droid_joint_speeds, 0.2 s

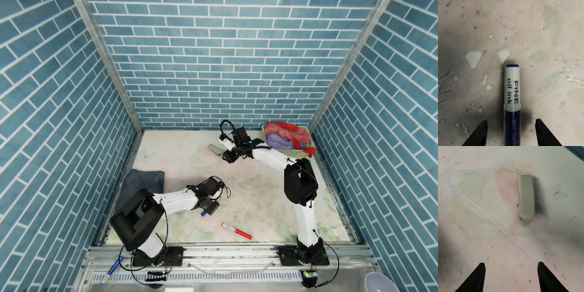R joints 30 125 102 -32 -10 -14, 465 6 109, 40 44 -80, 74 -67 0, 56. L joints -44 90 42 -23 -1 -2, 221 89 24, 25 -22 -94, -67 -74 0, 53. Camera -125 69 895, 64 -2 -77, -1 -100 2

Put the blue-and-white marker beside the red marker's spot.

[-0.02, -0.01, 0.00, -0.04, -0.04, 0.00, 0.40, 0.00, 0.02, 0.00, 0.00, 0.00, 0.00, 0.44]
